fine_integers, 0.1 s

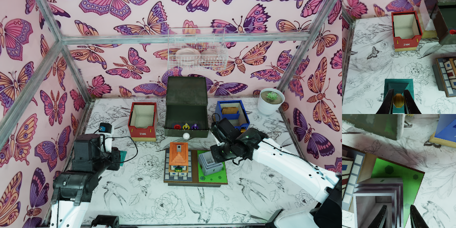R 266 -117 173, 36 11 -93, 29 -96 -1, 32. L 233 281 274, 74 -9 -66, -13 -99 -1, 13. Camera -123 71 906, 64 0 -77, -1 -100 -1
26607,-11654,17258,-29940,-4359,-5808,3215,23274,28106,27442,28166,-1934,12702,1288

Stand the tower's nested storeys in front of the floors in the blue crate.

26857,-11607,15482,-29834,-4242,-6013,3154,23280,28106,27428,28169,-1949,12701,684
